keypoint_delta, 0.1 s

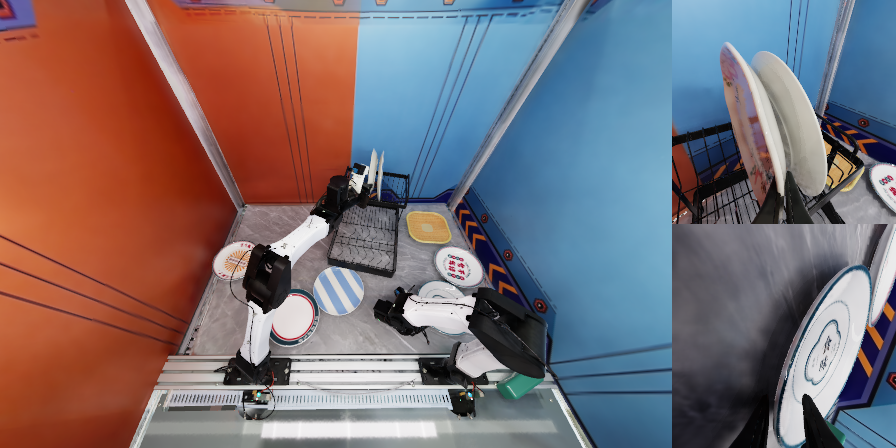R 319 770 216, 65 70 31, 63 -72 30, 27. L 121 482 592, 69 10 71, 72 -6 -69, 6. Camera 795, 0 76 65, 100 0 0

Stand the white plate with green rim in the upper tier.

R500500500497503499503497501 L499500500497500504506500496
